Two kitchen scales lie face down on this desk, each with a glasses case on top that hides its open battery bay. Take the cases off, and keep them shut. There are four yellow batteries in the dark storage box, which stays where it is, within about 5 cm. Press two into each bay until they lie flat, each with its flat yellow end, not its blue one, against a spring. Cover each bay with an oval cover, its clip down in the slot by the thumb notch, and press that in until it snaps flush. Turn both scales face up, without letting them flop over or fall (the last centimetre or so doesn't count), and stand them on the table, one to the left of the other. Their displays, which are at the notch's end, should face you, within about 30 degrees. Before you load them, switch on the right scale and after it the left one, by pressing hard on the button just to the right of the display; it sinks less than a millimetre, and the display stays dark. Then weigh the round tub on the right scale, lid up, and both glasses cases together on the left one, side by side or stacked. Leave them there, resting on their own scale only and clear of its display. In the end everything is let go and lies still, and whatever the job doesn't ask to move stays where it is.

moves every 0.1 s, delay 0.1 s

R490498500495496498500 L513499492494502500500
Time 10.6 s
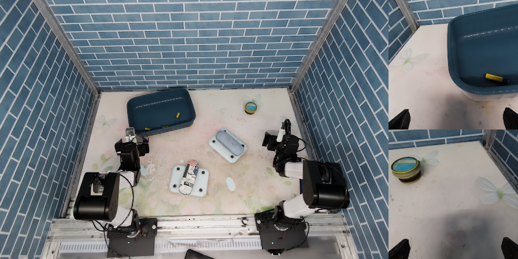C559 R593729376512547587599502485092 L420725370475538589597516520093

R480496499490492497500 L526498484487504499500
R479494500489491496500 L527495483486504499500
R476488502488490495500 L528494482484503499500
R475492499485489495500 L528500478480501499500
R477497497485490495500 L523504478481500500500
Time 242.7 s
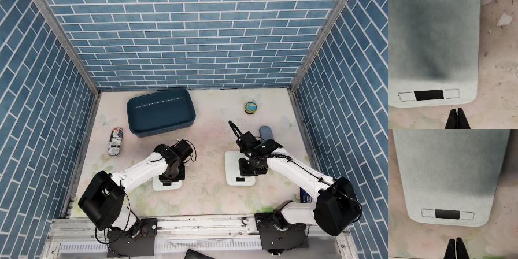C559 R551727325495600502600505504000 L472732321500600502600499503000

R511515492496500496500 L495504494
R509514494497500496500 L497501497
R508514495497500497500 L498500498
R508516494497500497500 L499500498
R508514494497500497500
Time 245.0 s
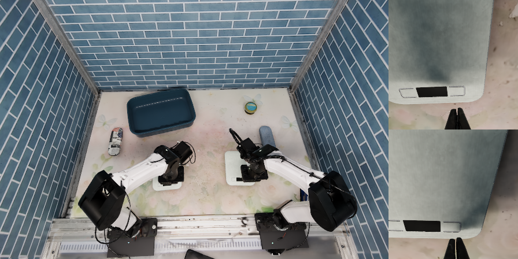C559 R555738322501600496600499503000 L471733320499600500600501504000

R497510506503499502500
R497509505503499501500
R497512504
R497514504
R497516503
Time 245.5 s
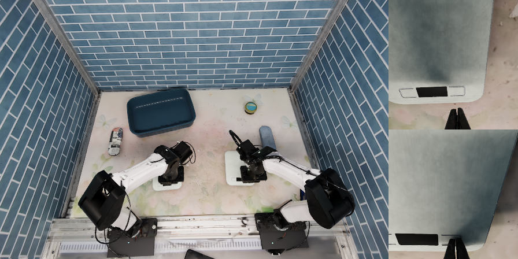C559 R555740322500600497600500503000 L471733320499600500600501504000

R498520503
R498525503
R498529503
R497527504502499501500
R496526505503499502500
R496526505503499502500
R496526505503499502500
R496507505503499502500
R497488504503499502500
R497470504
R498455502
R497458504
R498472501
R502490495
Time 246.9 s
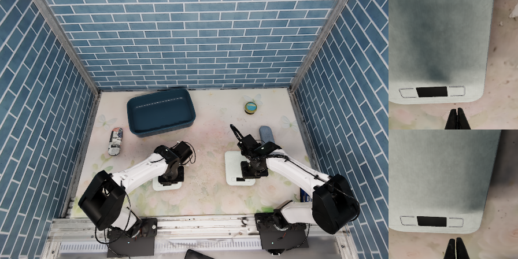C559 R554730324498600501600502503000 L471733320499600500600501504000

R502496495
R500496499
R499496501
R498496502
R498496503
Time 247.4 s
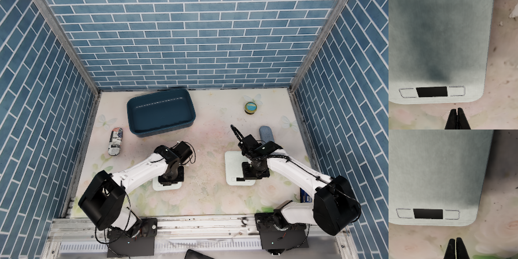C559 R555730323500600498600500503000 L471733320499600500600501504000

R498496503
R498496503
R498497502
hold
hold
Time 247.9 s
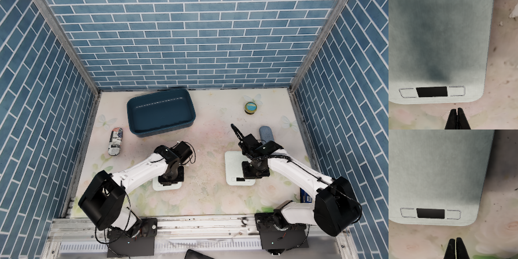C559 R554729323499600499600501504000 L471733320499600500600501504000

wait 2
R503499514501501501515 L500503501
R506497529503503502515 L499507501
R509496540504504502512 L499510501
R509498544504503503516 L499512501
R508499545505502503516 L500512502
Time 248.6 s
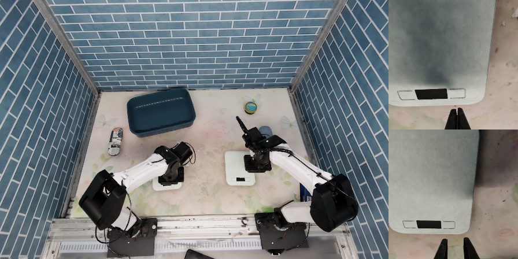C559 R558727333498600502600502498022 L471735319499600500600501504000

R507499546506502504508 L500512503
R506499547506502504516 L500511502
R506499547506503504516 L500510502
R506499547506503504509 L501508502
R506499547506503505516 L501508502
